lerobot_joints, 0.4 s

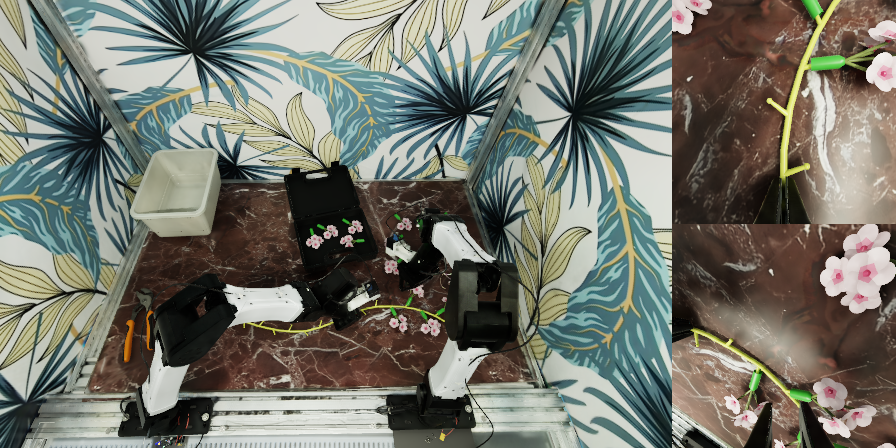R joints -4 102 72 -66 -14 -37, 294 -280 67, -11 25 -96, 52 -81 -27, 20. L joints -60 121 75 -7 6 10, 246 -147 14, 20 -56 -80, -95 -32 -1, 5. Camera -99 -74 880, 60 -2 -80, -2 -100 1
{"right_j1.pos": -3.9, "right_j2.pos": 102.0, "right_j3.pos": 72.0, "right_j4.pos": -66.2, "right_j5.pos": -14.3, "right_j6.pos": -36.6, "right_grip.pos": 21, "left_j1.pos": -59.7, "left_j2.pos": 120.9, "left_j3.pos": 75.1, "left_j4.pos": -7.4, "left_j5.pos": 5.5, "left_j6.pos": 10.4, "left_grip.pos": 5}

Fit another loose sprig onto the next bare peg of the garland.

{"right_j1.pos": -1.6, "right_j2.pos": 109.5, "right_j3.pos": 81.9, "right_j4.pos": -69.5, "right_j5.pos": -6.9, "right_j6.pos": -56.6, "right_grip.pos": 22, "left_j1.pos": -59.6, "left_j2.pos": 122.9, "left_j3.pos": 72.1, "left_j4.pos": -4.6, "left_j5.pos": 7.1, "left_j6.pos": 10.2, "left_grip.pos": 0}
